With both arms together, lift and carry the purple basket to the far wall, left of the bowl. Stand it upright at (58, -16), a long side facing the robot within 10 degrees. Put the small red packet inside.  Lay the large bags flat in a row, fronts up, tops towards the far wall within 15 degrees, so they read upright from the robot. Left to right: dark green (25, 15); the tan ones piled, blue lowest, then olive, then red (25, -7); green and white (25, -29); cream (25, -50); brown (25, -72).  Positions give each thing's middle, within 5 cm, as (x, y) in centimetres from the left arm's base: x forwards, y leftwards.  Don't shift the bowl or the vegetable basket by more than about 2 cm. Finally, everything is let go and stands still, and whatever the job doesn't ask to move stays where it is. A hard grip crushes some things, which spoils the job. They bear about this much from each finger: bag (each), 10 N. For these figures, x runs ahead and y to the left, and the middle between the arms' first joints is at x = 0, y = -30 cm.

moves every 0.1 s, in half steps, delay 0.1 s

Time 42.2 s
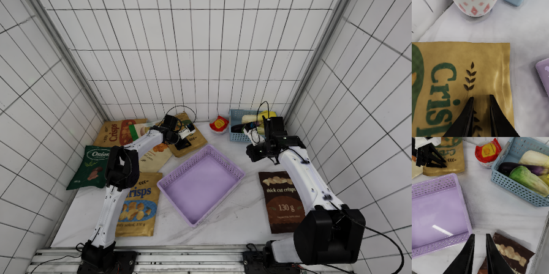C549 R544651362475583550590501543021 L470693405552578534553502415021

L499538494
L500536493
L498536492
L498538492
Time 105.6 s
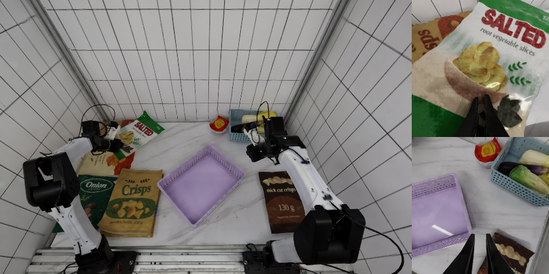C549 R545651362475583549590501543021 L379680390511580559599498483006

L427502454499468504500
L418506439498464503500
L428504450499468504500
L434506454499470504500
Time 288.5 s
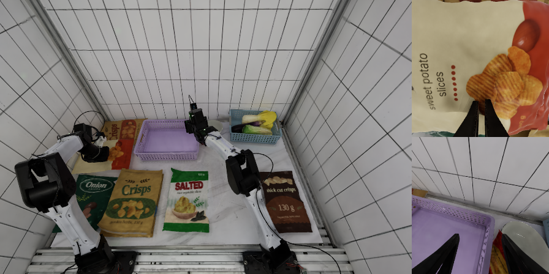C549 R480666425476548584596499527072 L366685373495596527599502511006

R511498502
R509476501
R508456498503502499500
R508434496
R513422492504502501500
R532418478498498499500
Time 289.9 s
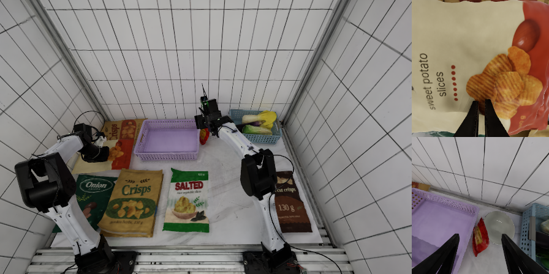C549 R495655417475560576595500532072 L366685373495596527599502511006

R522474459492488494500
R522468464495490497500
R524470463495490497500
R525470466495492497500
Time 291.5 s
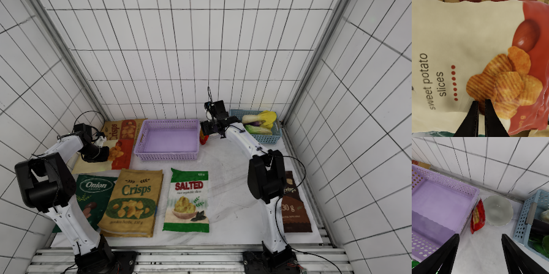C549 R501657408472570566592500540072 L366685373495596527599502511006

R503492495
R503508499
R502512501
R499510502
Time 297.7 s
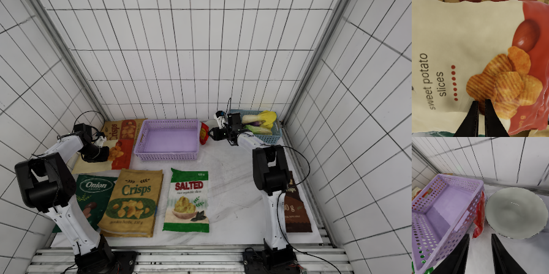C549 R502676413436555554577537552039 L366685373495596527599502511006

R480522513
R486520514
R488514514
R487514516
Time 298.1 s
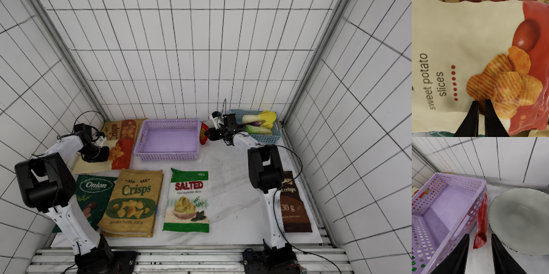C549 R498678415436555554577537552039 L366685373495596527599502511006

R487516508
R488518507
R488518507
R488518507
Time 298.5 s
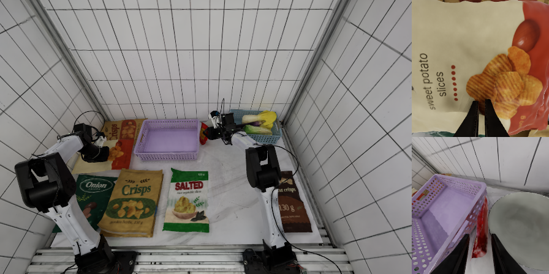C549 R496679417436555554577537553039 L366685373495596527599502511006

R487520506
R491518503
R496516499
R499514497
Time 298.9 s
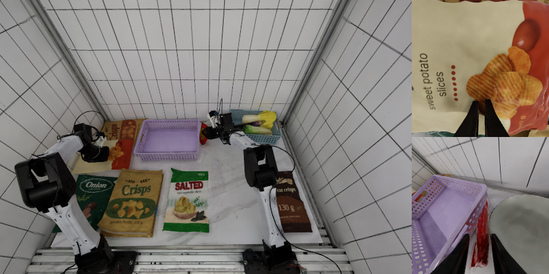C549 R495680419436554555576537553039 L366685373495596527599502511006

R501514496
R501514496
R501514496
R501512496
R501512496
R501512496
R501512496
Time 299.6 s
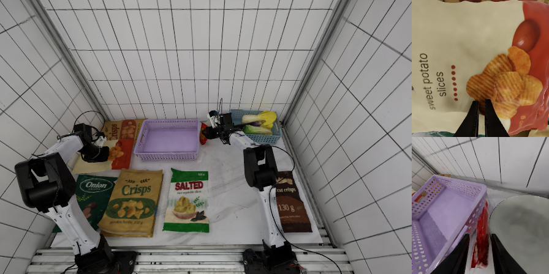C549 R495680419436555554577537553039 L366685373495596527599502511006

R501512496
R501510496
R501508496
R501508496
R501508496
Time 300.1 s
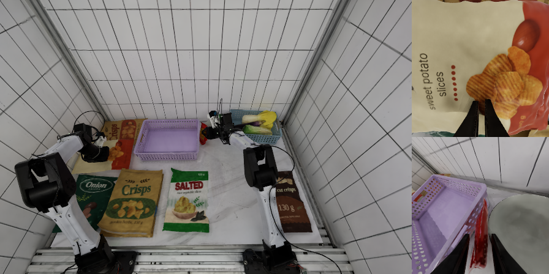C549 R495681419436555554577537552039 L366685373495596527599502511006

R499508497
R499506497
hold
hold
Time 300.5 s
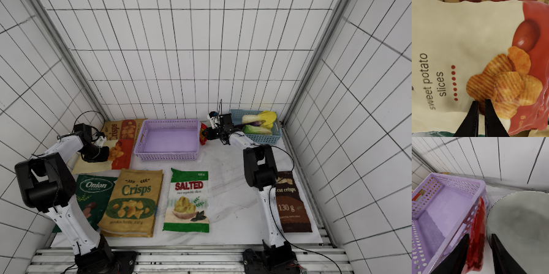C549 R495682418437556554577538552039 L366685373495596527599502511006

hold
R503486499
R506474499
R506474499
R506474499
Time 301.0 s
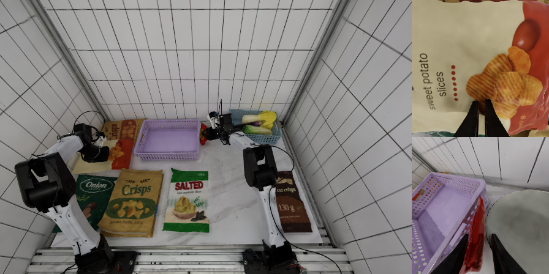C549 R495683418437557553577538551039 L366685373495596527599502511006

R503470502
R502468504
R504468505505500503500
R504468505505500503500
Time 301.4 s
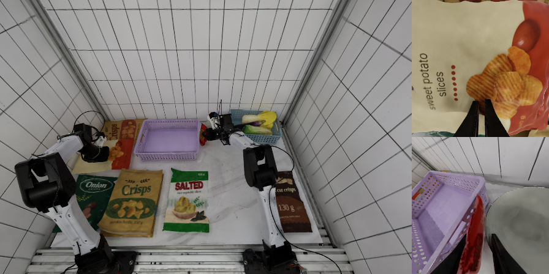C549 R495683417437558552577538551039 L366685373495596527599502511006

R504468505505500503500
R502468504505500503500
R502468504505500503500
R502470504505500503500
R502470504506500502500
R499476504
R498486503
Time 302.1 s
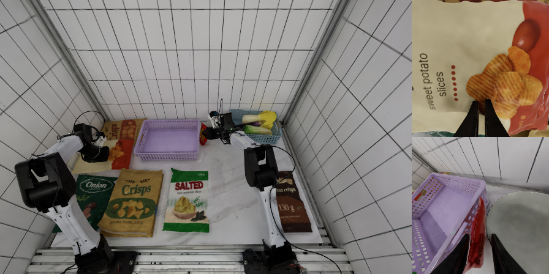C549 R496680418437556553577538551039 L366685373495596527599502511006

R496494502
R498496503
R498496503
R498496503
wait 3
R499498502502500501495
R499500502502500501495
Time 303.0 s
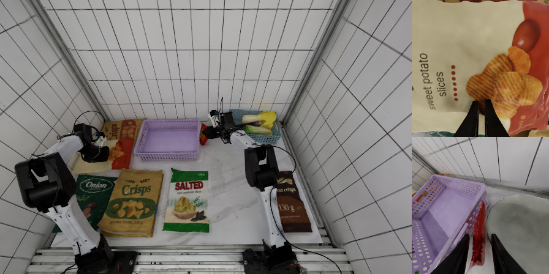C549 R496679418437556553577538551038 L366685373495596527599502511006

R499500502502500501495
R499500502502500501495
R498502499500500500495
hold
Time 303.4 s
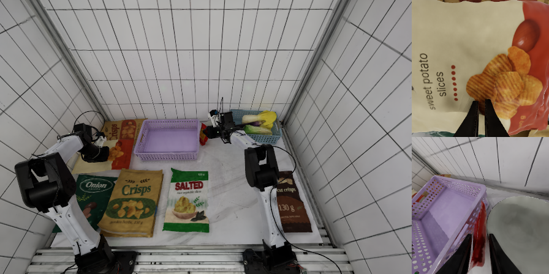C549 R496679418437555554577538551030 L366685373495596527599502511006

R499504497
R499504497
R499504497
R498506499
R497508498
R497508498498500499495
R497508498498500499495
R500508500498500499495
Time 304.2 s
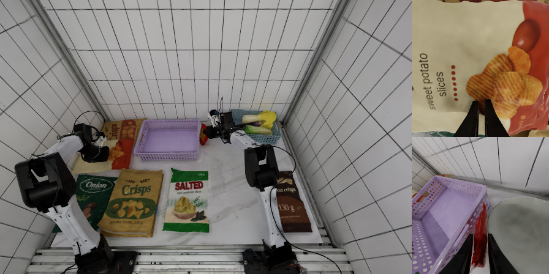C549 R495679418436555554577538552024 L366685373495596527599502511006

R500508500
R500508500
R500508500
R500508500
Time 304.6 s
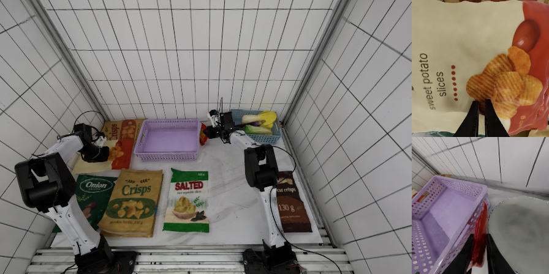C549 R495679418436555554577538552022 L366685373495596527599502511006

R500508500
R500508500
R500508500
R500508500
R500508500
R502506501
R502506501
R502508501
R503508499
R503510499
R501510498
R501508498
R501508498
R501508498
R501508498
R501508498
R501508498
R501506498
R501506498
hold
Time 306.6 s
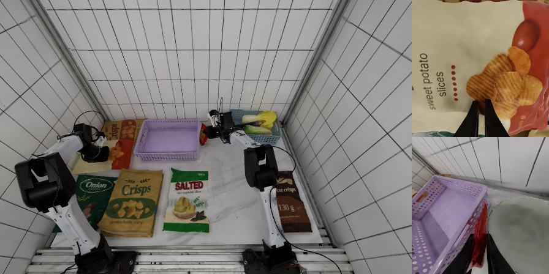C549 R495679418436556554577538552022 L366685373495596527599502511006

hold
hold
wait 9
R499498502502500501495
R499498502502500501495
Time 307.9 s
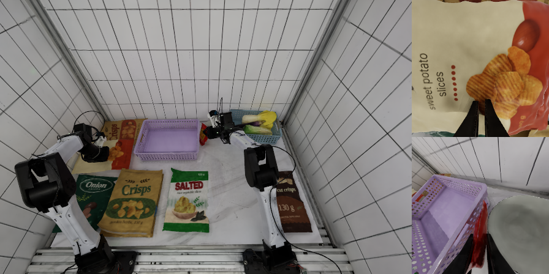C549 R495680418437556553577538551021 L366685373495596527599502511006

R499498502502500501495
R499496502502500501495
R499496502502500501495
R499496502502500501495
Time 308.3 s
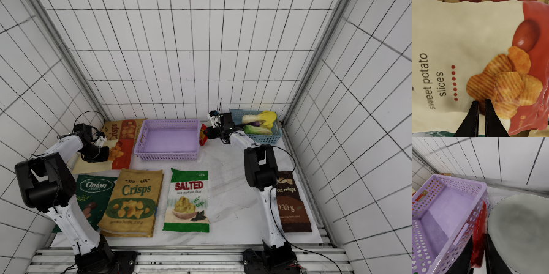C549 R495680418437556553577538551017 L366685373495596527599502511006

R499496502502500501508
R508486496
R516478491
R527464484
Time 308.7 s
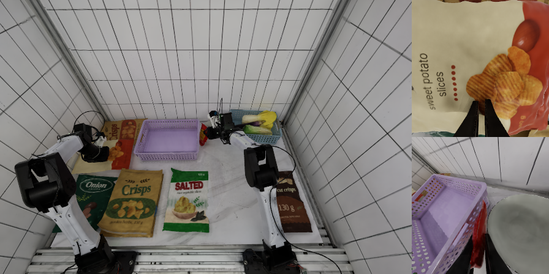C549 R495680418436555554577538552017 L366685373495596527599502511006

R537450474
R544430469
R550412471
R554390480
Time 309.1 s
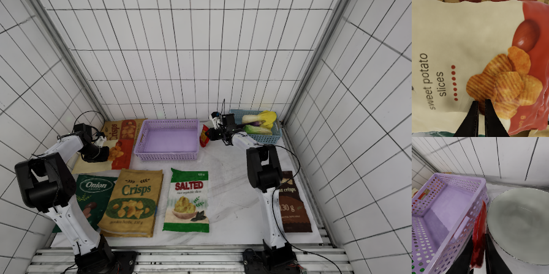C549 R498679414436557552577540550017 L366685373495596527599502511006

R550378485506498499500
R537368484508498498500
R522358481510496499500
R510354481509494501500
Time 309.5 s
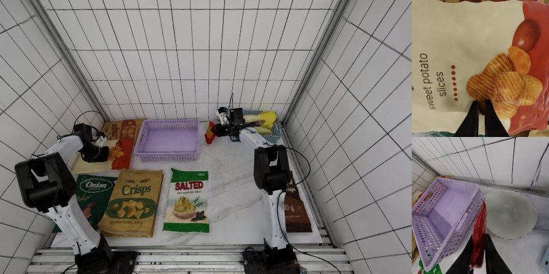C549 R507670414438558553578540547017 L366685373495596527599502511006

R500352478509494501500
R498366477509494501500
R499386473507494500500
R498412474504494501500
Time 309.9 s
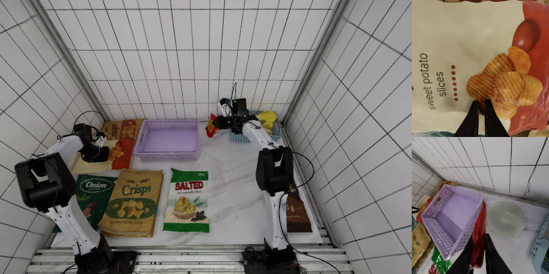C549 R507656413438557554578540548017 L366685373495596527599502511006

R498428477507494500500
R499436480507494500500
R498440482509494501500
R497438483509494501500
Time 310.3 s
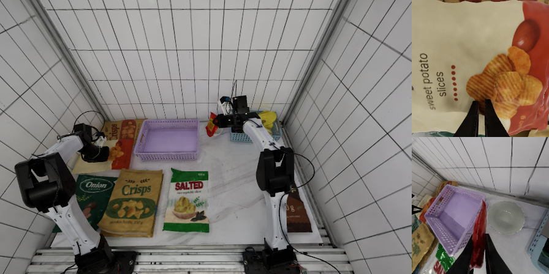C549 R508655413438558553578540548017 L366685373495596527599502511006

R497434486511496502500
R498438489511496502500
R497448493511496502500
R498470496507498500500
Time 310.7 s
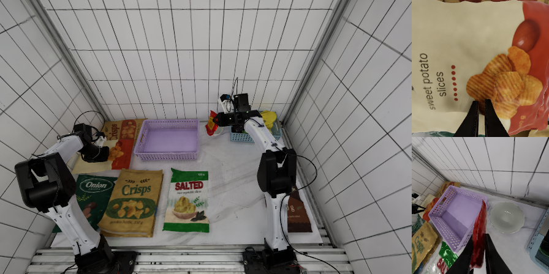C549 R507647411436555554577539551017 L366685373495596527599502511006

hold
R500518500
R499520502
R499520502
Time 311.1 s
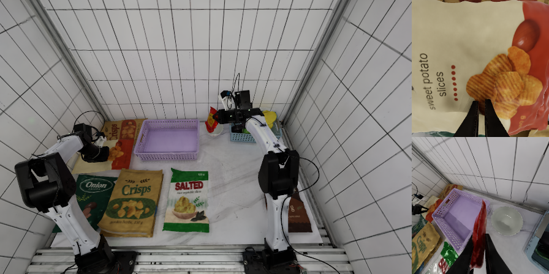C549 R507644411436554555576538552017 L366685373495596527599502511006

R499518502
R499518502
R499518502
R502518501
R502518501
R503516502
R502510504
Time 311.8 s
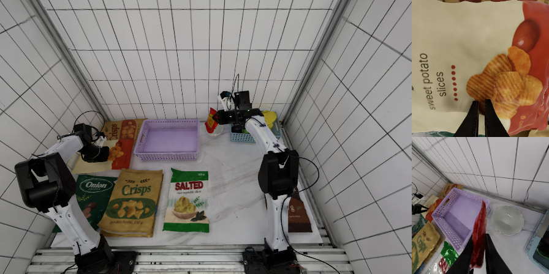C549 R507645410436555554577538552017 L366685373495596527599502511006

R502508504
R501506503
R501506503
R501506503
R501506503
R501504503
hold
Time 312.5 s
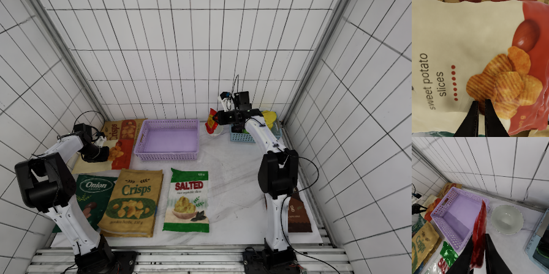C549 R507647411437556554577538551017 L366685373495596527599502511006

hold
R502496501
R500496500
R500496500
R500496500
R500496500
R471498497499500504500
R441498495500500507500
R440500494500500507500
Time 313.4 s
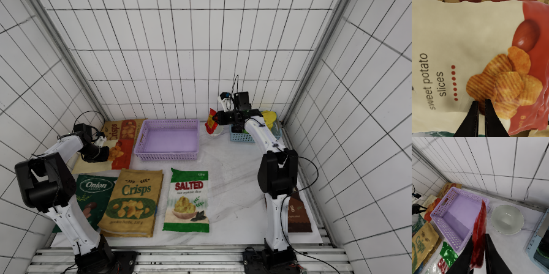C549 R506646411436555554577538551017 L366685373495596527599502511006

R426504492499500509500
R424506495499502509500
R446504502499504509500
R438508500499504509500
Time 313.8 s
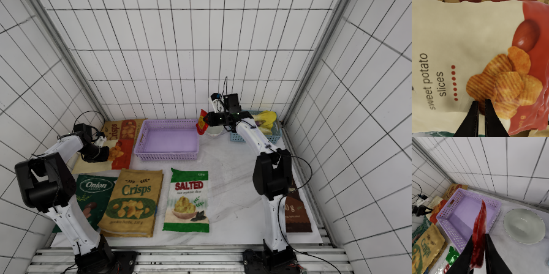C549 R494646409433553553574541553017 L366685373495596527599502511006

R431510500498504511500
R446508502497504508500
R433508499497504508500
R428504500499504509500
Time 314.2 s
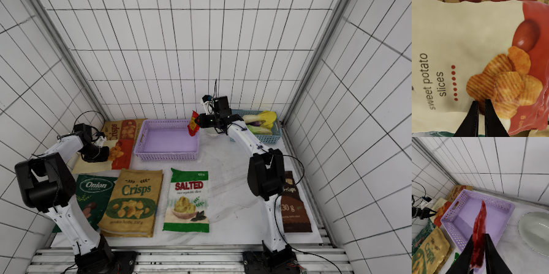C549 R483649407432551552573544553017 L366685373495596527599502511006

R445492504503506509500
R433482504505504511500
R427478505506506513500
R442480507505506511500
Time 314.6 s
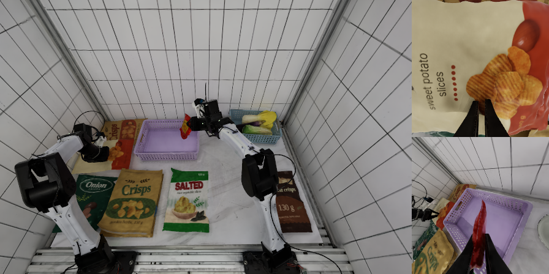C549 R473651406430550551572547551017 L366685373495596527599502511006

R435486505502504511500
R428486503502504511500
R442482507505506511500
R436488503503504509500
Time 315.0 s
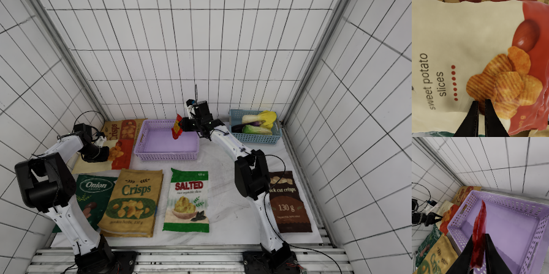C549 R461652405429547552570550551017 L366685373495596527599502511006

R431492502502504511500
R440510508501504510500
R451530506497502508500
R473552508494502506500
